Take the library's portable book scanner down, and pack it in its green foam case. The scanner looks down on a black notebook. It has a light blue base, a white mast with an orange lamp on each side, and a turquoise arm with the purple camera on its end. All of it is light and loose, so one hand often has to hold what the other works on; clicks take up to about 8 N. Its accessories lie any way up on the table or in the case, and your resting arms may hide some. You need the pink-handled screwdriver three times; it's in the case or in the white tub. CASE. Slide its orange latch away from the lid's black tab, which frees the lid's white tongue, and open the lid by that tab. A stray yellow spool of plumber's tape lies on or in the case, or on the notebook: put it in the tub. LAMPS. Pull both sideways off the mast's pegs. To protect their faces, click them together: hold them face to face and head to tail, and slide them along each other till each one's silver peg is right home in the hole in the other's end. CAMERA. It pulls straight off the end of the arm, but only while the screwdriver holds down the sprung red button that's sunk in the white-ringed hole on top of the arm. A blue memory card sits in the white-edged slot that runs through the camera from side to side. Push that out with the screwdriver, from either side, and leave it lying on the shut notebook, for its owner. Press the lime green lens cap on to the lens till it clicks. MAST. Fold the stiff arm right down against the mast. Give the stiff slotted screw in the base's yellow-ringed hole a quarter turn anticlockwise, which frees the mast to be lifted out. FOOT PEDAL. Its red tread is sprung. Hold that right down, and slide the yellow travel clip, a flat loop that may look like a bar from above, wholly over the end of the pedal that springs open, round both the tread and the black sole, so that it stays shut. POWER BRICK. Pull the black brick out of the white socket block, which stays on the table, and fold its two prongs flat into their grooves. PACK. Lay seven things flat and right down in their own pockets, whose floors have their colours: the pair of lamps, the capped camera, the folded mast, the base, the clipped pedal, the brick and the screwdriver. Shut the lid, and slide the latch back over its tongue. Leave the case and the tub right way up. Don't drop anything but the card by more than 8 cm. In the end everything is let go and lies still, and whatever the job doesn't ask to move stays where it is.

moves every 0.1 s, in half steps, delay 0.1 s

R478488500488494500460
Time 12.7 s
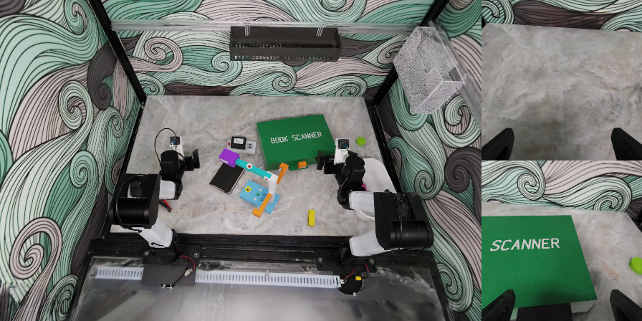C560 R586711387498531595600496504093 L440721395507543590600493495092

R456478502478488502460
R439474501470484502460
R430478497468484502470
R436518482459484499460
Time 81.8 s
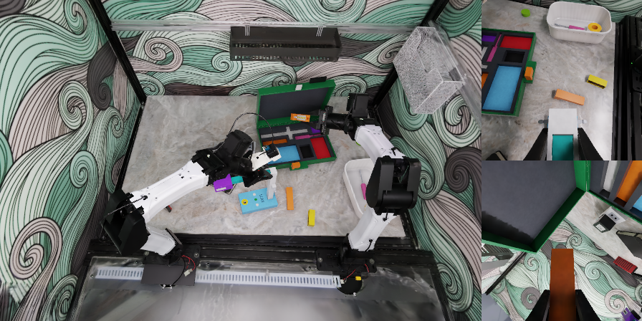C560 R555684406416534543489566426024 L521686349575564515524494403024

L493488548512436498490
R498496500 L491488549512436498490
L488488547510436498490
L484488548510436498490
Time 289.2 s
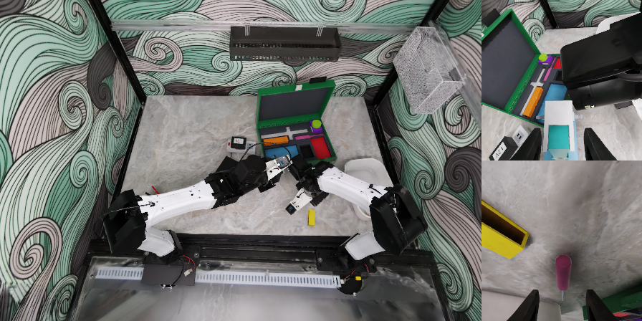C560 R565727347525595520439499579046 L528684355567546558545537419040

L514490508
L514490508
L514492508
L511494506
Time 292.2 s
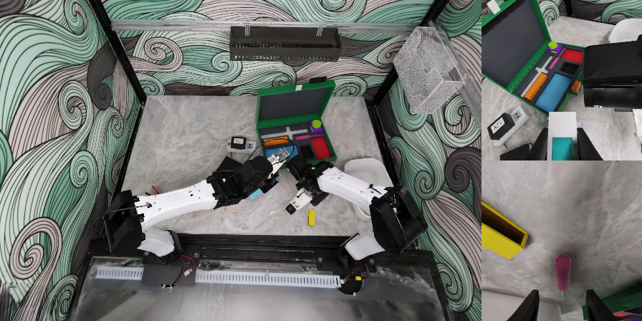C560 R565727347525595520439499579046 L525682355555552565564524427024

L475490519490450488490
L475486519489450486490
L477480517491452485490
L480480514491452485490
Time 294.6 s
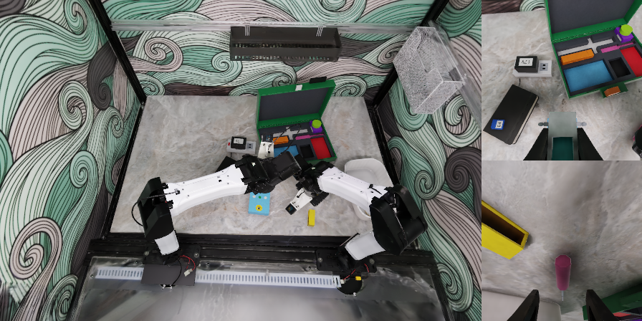C560 R565727347525595520439499579046 L517684361509567573599500488024

L505488503
L506490501
L504494501
hold
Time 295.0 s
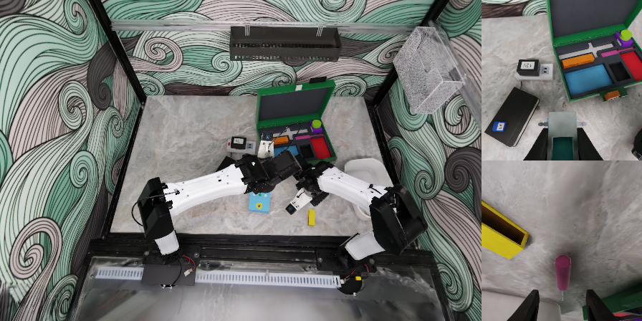C560 R565727347525595520439499579046 L517683361508566575599500489024

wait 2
R505510503 L502506500
R507522505 L502512500
R505522505 L500512500
R505526505 L498518498
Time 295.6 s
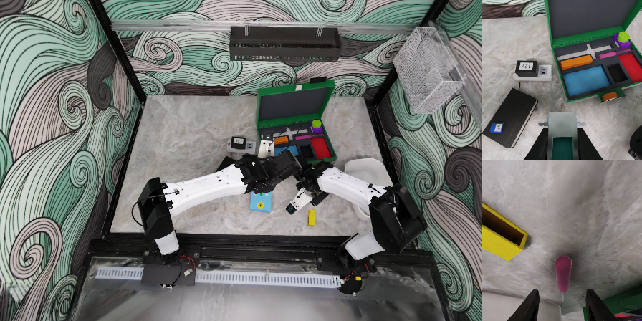C560 R565728347525595519439500579046 L517682362509565575599499489024

R502524510 L495524497
R504524509 L493526497
R501518508 L493524497
R501516508 L493518497
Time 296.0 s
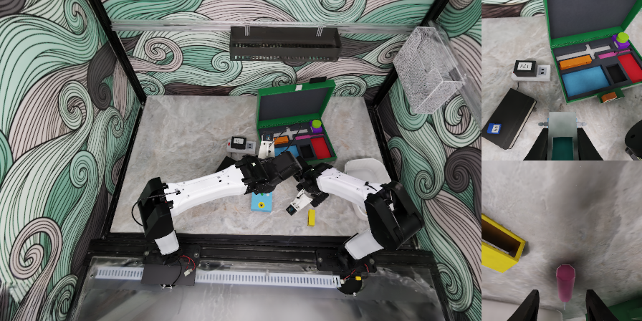C560 R566731347526595519440500580046 L518683362510565575599498489024

R502518510 L495516497
R503522507 L493516497
R505524507 L493516497
R501516506 L493514497
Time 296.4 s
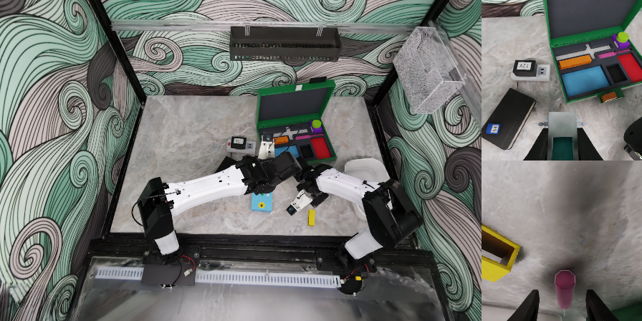C560 R567734348525595519440500580046 L518684362510565575599498489024

R501510506 L495506497
R499506504 L495504497
R501506504 L495502497
R500506502 L495502497
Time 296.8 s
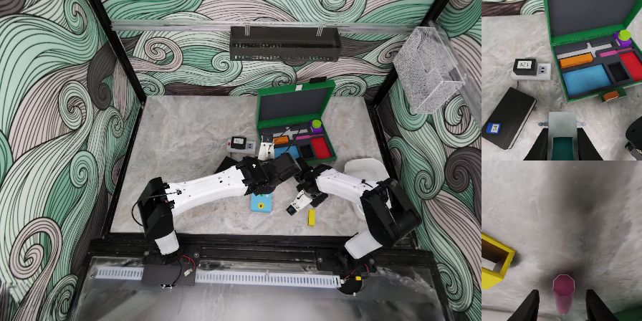C560 R567735348525595520439500579046 L518685362510565575599499489024

R500504502 L495502497
R502504500 L497502496
L498502498
L498502498
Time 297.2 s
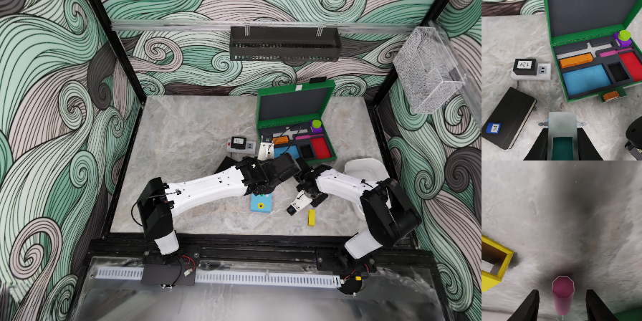C560 R567735349525595520439499579046 L517685362510565575599498489024

L498502498
L498502498
L498502498
L498502498
R500500500500500500462
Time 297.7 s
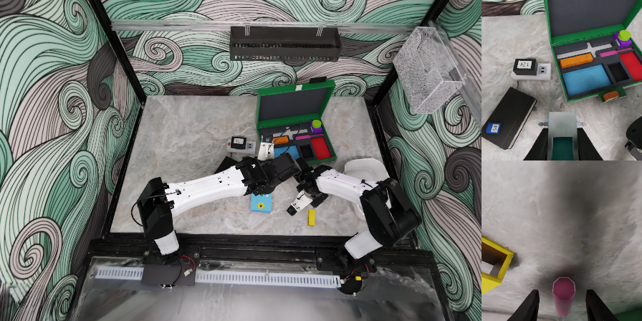C560 R567735349525595520438499579046 L517685362510565575599498489024

R500500500500500500462
R500500500500500500482
R500500500500500500492
R500500500500500500492
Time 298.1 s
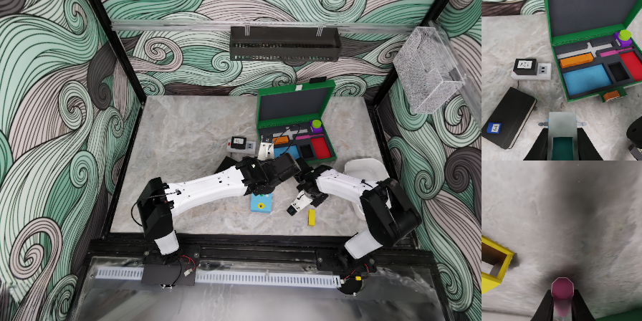C560 R567735349525595520438499579017 L517685362509565575599499489024

R500500500500500500492
hold
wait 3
L500502498500500500523
L500502498500500500523
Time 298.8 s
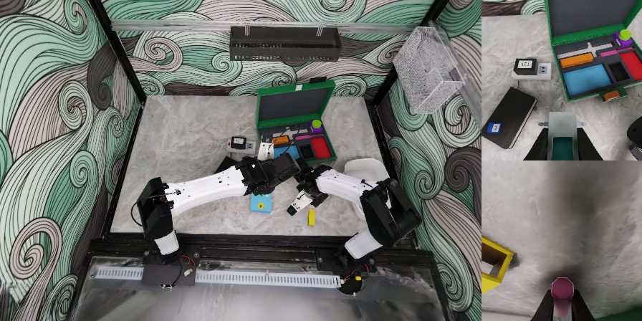C560 R567735349525595520438499579017 L517685362509565575599499489027

L500502500500500500516
L502506500
L502510500
L502510502
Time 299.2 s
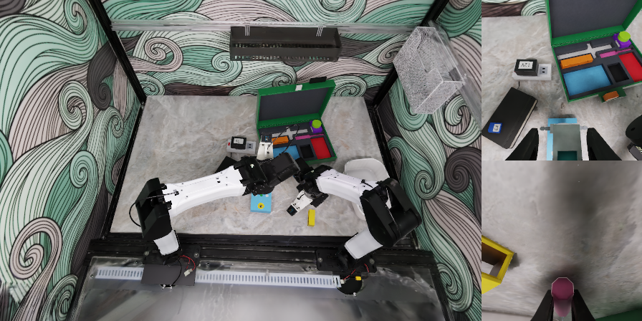C560 R567735349525595520438499579017 L517684361510565575599498489045

L503488481
L501468463498502502500
L495450460498514500506
L486440466498524498506
L476448478495536497506
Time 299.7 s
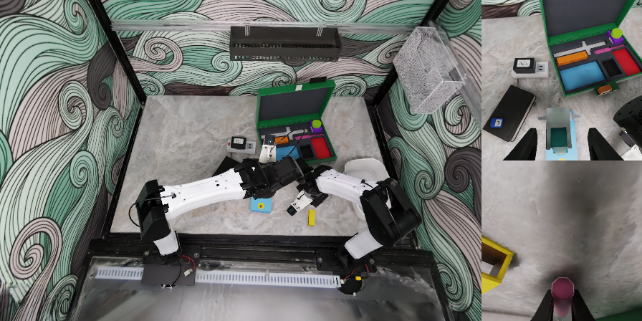C560 R567735349525595520438499579017 L518680356513565575599499484049

L479458484493544497500
L486478490492552501500
L502486491492558501500
L511488492494562499513
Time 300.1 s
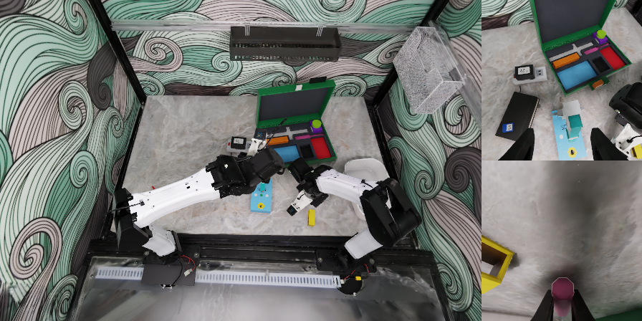C560 R567735349525595520438499579017 L511671354526566571594497467053

L515484493493564497513
L517482493495564495507
L521480492497566493500
L523484492497568493500
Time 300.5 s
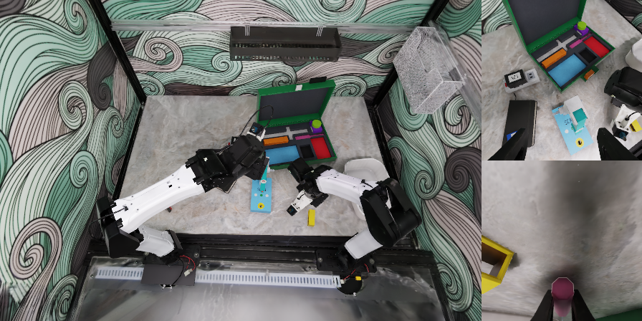C560 R567735349525595520438499579017 L509669355542568560584497446066

L523486494499568492500
L524486496500570492515
L524484496500570490515
L526486495502572489508
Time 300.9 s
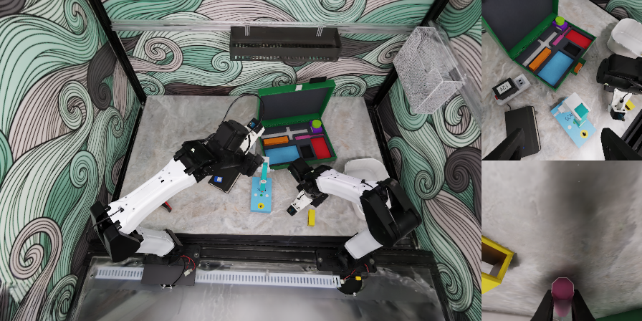C560 R567735349525595520438499579017 L507668357555570546568495427076

L530490496502572489500
L532502496502572491512
L530510496501572494512
L528522495501570494506
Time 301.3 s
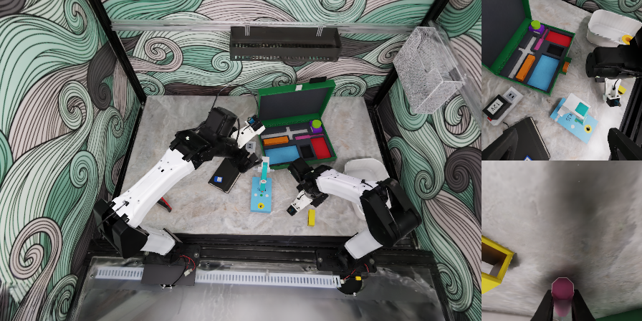C560 R567735349525595520438499579017 L507669360566570529545495411088

L528528495503570493500
L527546491503568493500
L528554489503566493500
L524538487502552491500
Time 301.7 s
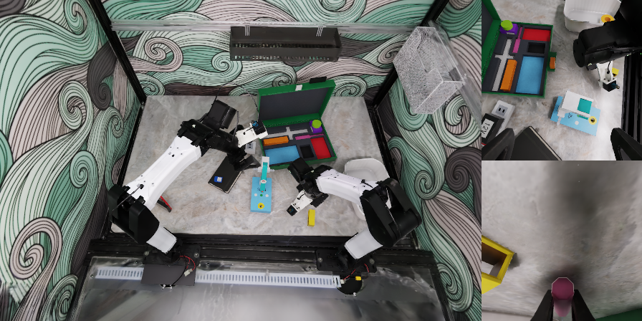C560 R567735349525595520438499579017 L509677362569572510519496402091

L524532485502542489500
L521526484502532489500
L521530484500528490500
L520536486497522493500
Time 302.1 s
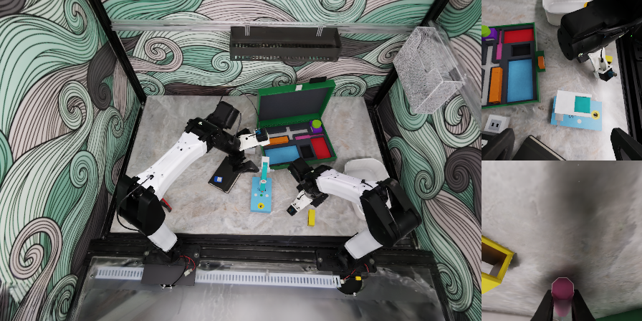C560 R567735349525595520438499579017 L510682361569572500501499400091

L522534490495520493500
L523528492494518491500
L523524492496516491500
L521522490494516491500
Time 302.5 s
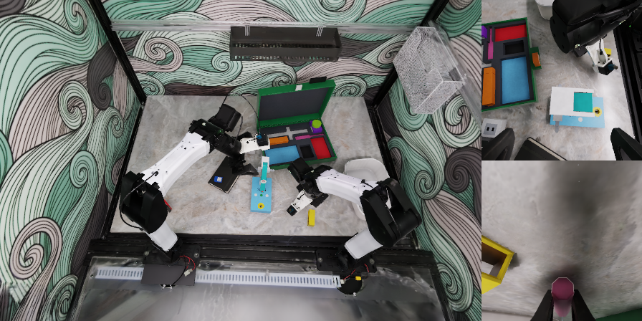C560 R567735349525595520438499579017 L511687361568573497496500400091

L520522488494516491500
L520522488494514491500
L520518488494512489500
L520512488492512489500
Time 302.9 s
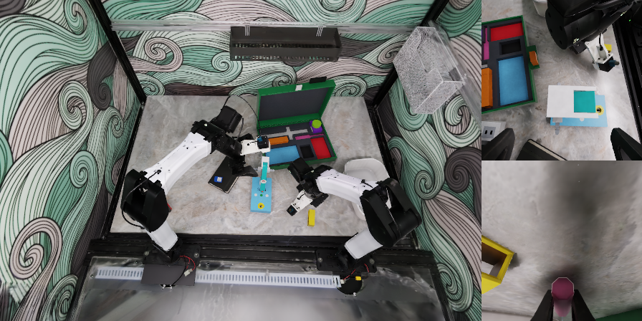C560 R567735349525595520438499579017 L511690360567574496493501400091

L519506490492510489500
L519504490492510489500
L519502490492508489500
L519502490492508489500
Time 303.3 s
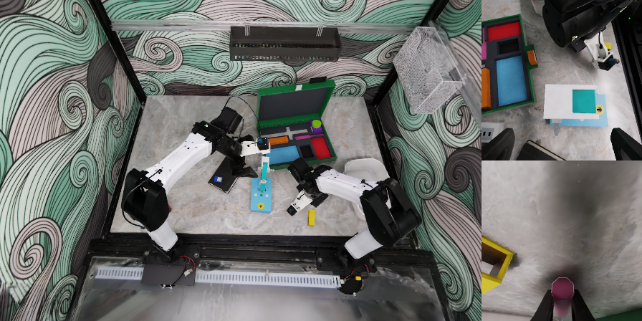C560 R567735349525595520438499579017 L511691360567574495492501400091

L517500491492506489500
L513498492494506491500
L507498493497504494500
L503500495
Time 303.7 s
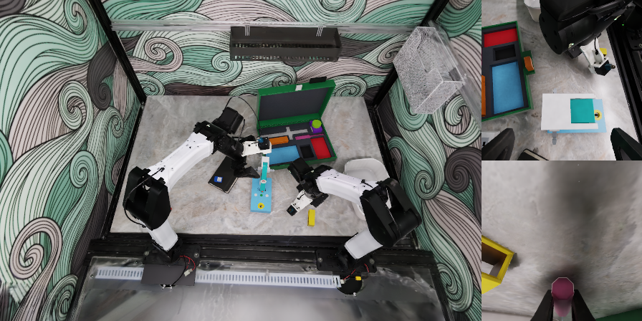C560 R567735349525595520438499579017 L513690360570571491489499401091

L500504498
hold
L498504500
hold
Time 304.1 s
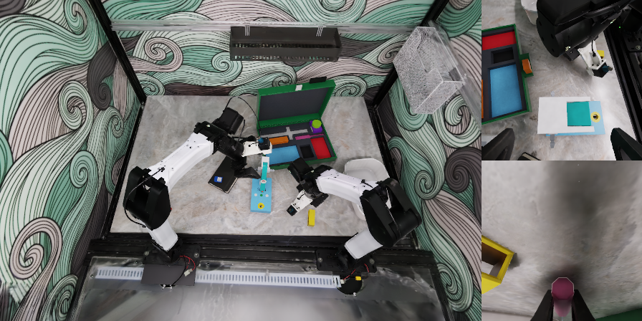C560 R567735349525595520438499579017 L513690359571570490488498401091

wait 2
L503508495504498501500
L508514490509498502500
L514516489511496502500
L516508497514494499500
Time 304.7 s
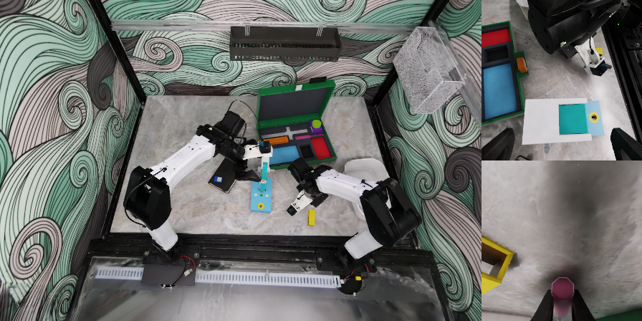C560 R567735349525595520438499579017 L514694357570571488486497401091

L516496507514492497500
L513488514514492497500
L513486514512492498500
L510490512510492498500
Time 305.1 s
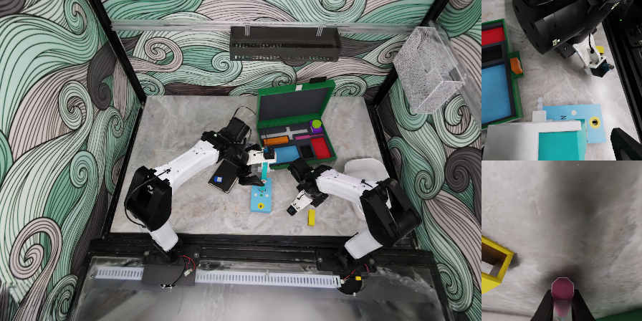C560 R567735349525595520438499579017 L517697356569571490486499401091

L510496510508494499500
L510498510506494499500
L508498511506494501500
L504498511506494501500
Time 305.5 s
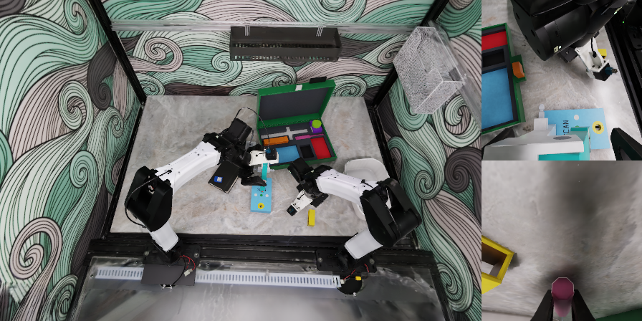C560 R567735349525595520438499579017 L519698356570570491486501401091

L500500510504494501500
L498500511502492502500
L496498511503492504500
L498498511503494504500
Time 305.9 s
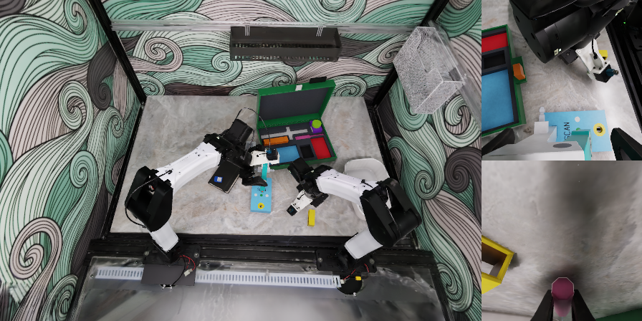C560 R567735349525595520438499579017 L520698356571570492487502401091

L498496509504496501500
L499494506
L499494504
L500494502
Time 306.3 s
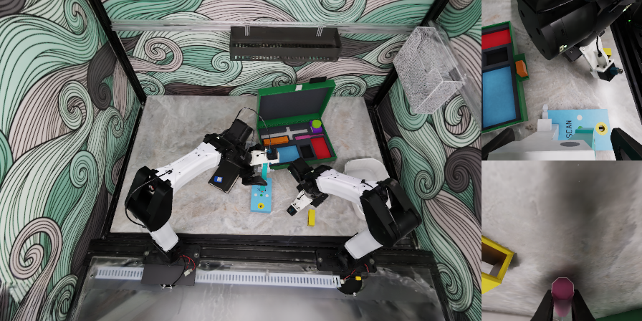C560 R567735349525595520438499579018 L519698357570571494489503401091

L500494502
L500494500
L500494500
L500494500
L500494500
L500494500
L500494498
L500494498
L500494498
L500496500
hold
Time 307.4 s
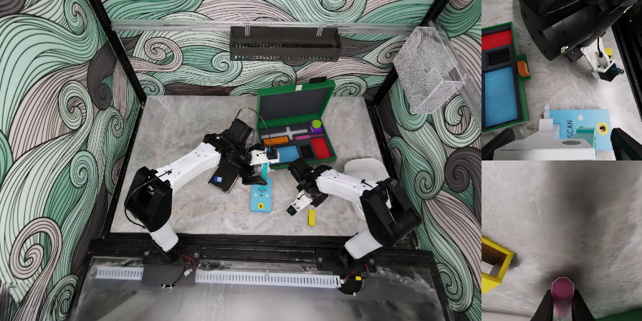C560 R567735349525595520438499579017 L519698357570571495489504401091

hold
hold
L500500502500498500487
L498500509498498500487
L498498511500498500480
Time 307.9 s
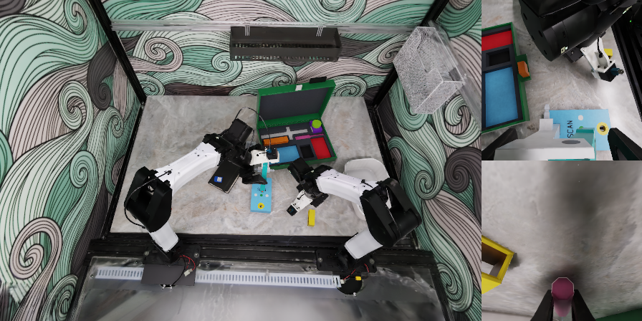C560 R567735349525595520438499579017 L519698357570571495489504401083

L500498510500498500486
L500498510500498500480
L500498512500498500486
L501498514500498500479
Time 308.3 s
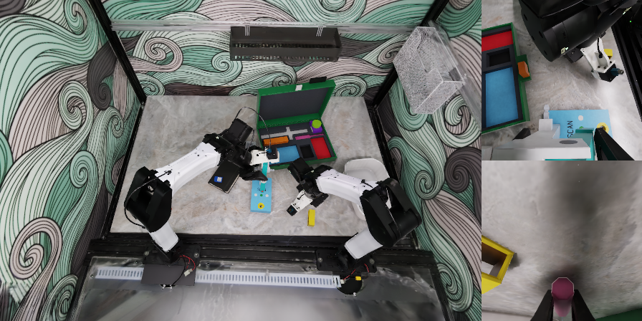C560 R567735349525595520438499579017 L520697357570571495489504401057

L499498516500498500484
L501500516498498500477
L502500512498500500485
L504502509498500500488
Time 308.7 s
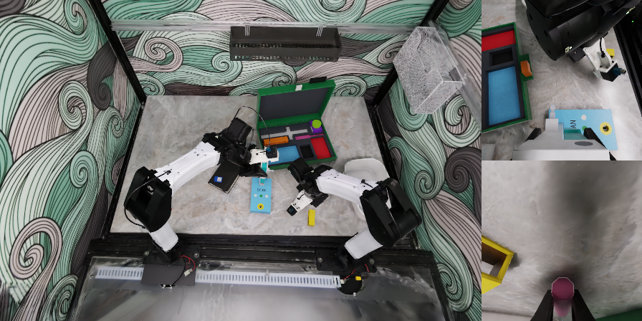C560 R567735349525595520438499579017 L519697358570571496490504401039

L502502510498500500488
L504502509498500500488
L504502509
L501502508
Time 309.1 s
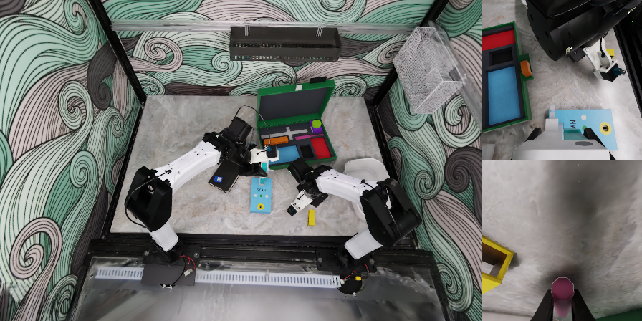C560 R567735349525595520438499579017 L519697358570572495490503401039

L501500506
L501500506
L501500504
hold
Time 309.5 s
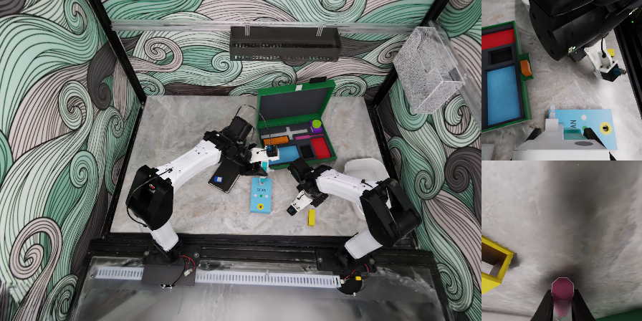C560 R567735349525595520438499579017 L519697359570572495490502401039

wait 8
R498468500500502502490
R496438501501504504490
R483424497509514515490
R469422498517524527490
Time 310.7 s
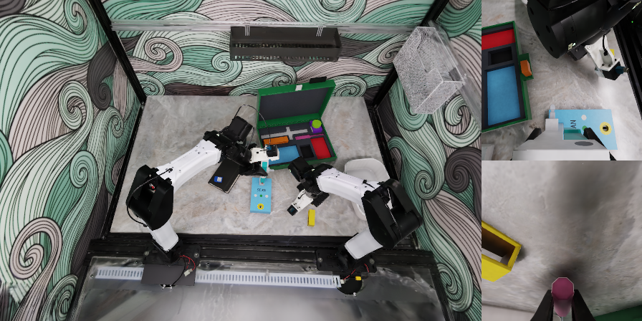C560 R567732349525595520439500579018 L519697359570571494490502401039

R463438489516534534490
R461450485515538536490
R453454488517540537490
R448452491520540541490
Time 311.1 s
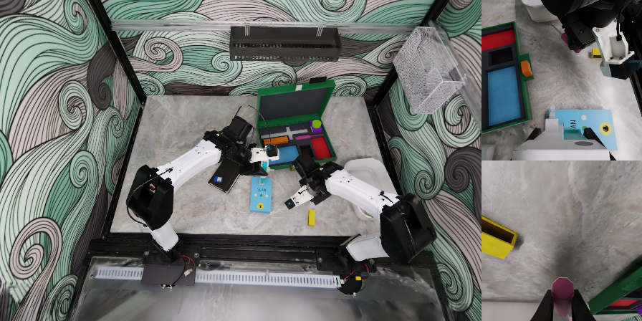C560 R563723348515596525452485586018 L519697359570571495489503401039

R448452493520542543490
R448454495520542543490
R448458495520542543490
R448460495523542545490
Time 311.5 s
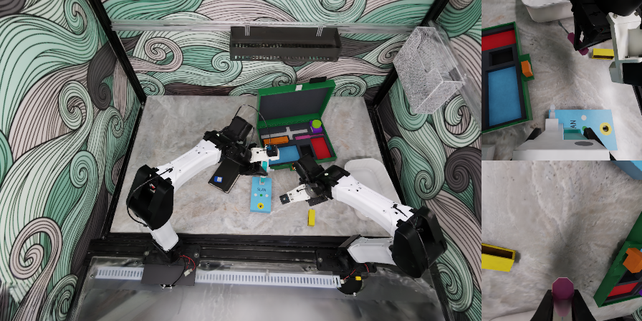C560 R558717346504595532472470591018 L520697359570571495489503401039

R449462497523544545490
R449462499523544547490
R450460503523544547490
R450460503525546546490
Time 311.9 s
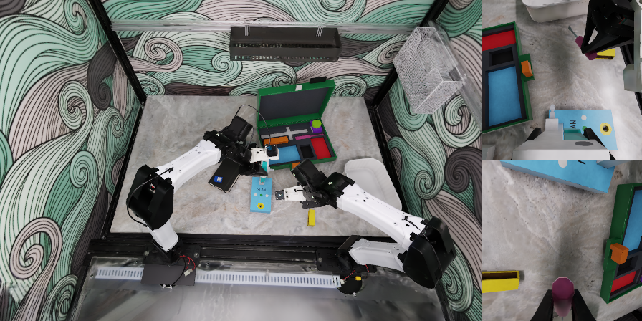C560 R551713343493591540494460591018 L520697359570571495489503401039

R450458505527546546490
R451456509527548548490
R454456513527550548490
R456454514530550549490
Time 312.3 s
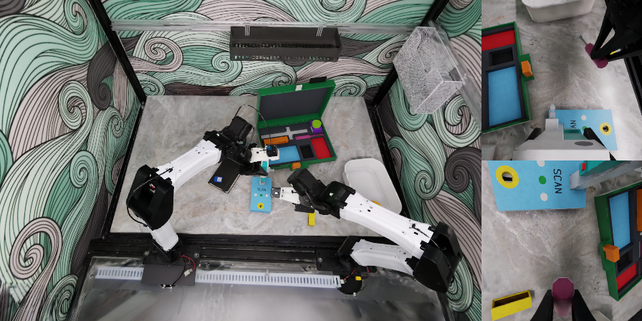C560 R545710341486586549518453587018 L520697359570571495489503401039

R454454513530550549490
R456452512530550551490
R456450514530550551490
R456450514530552553490
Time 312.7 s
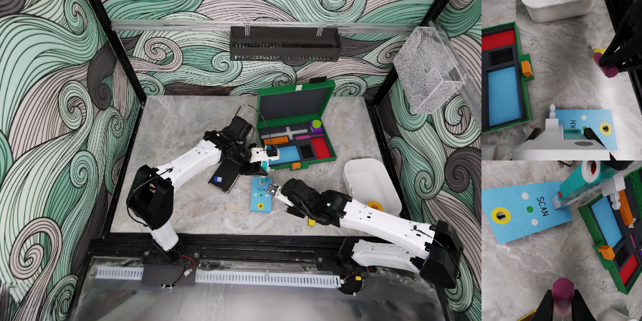C560 R539707340483578560541450576018 L520697359570571495489503401039

R458450514530552553490
R458454514530552553490
R460458514530552553490
R460456514530552553490
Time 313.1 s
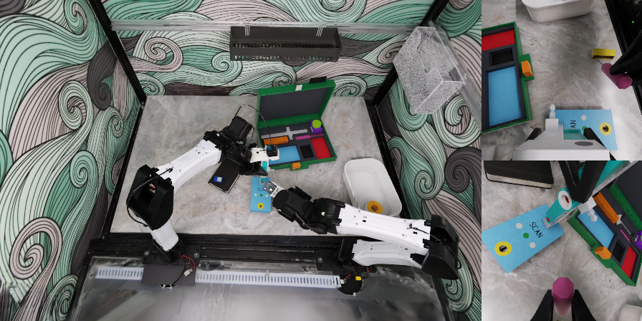C560 R533704339483568571563452561018 L520697359570571495489503401039

R459454512533552555490
R457450512533552557490
R455442510533552559490
R453436511534552563490
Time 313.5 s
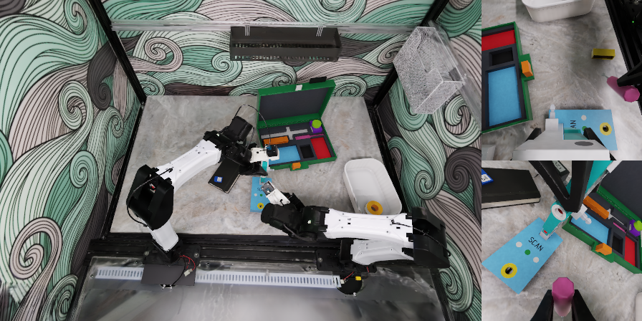C560 R529704338489559580580457543018 L520697359570571495490503401039

R455440508536550560490
R462448505535550559490
R466454502535548555490
R469456500535548555490
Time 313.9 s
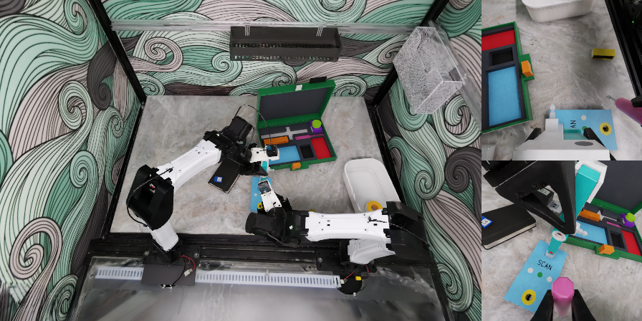C560 R521701338495548588594472520018 L520697359570571495490503401039

R471462499534544551490
R477470498531540547490
R487476498527532538490
R496480501524520528490
